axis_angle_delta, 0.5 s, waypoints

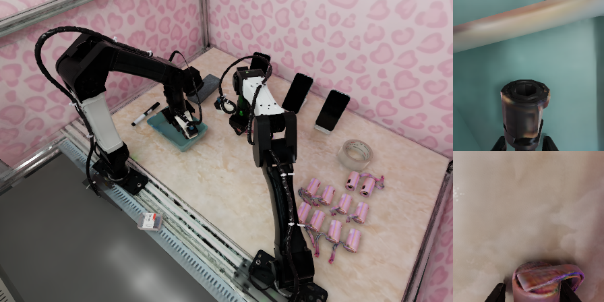R 383 57 18, 4 10 -99, 100 3 4, 39. L 265 248 22, -1 0 -100, -92 40 0, 26. Camera -169 -224 733, 49 31 -81, 53 -84 0

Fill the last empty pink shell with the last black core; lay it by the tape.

right position: 0.0 0.0 0.0; rotation: -0.69 0.72 -0.03 0.4; gripper: 0.0
left rotation: -0.16 0.73 -0.66 0.1; gripper: 0.0
